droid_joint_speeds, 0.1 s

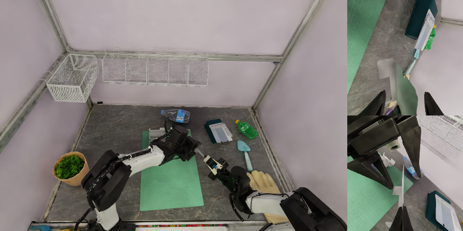R joints 34 86 17 59 -4 -30, 311 -83 141, 78 60 -17, 60 -64 48, 1. L joints -38 99 63 0 15 -90, 354 -31 150, 44 -69 -58, 48 -36 80, 51. Camera -95 85 881, 66 1 -75, 7 -100 6

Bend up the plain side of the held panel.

[0.00, 0.00, 0.00, 0.00, 0.00, 0.00, 1.00, -0.07, -0.01, 0.01, -0.01, -0.05, -0.04, 0.46]
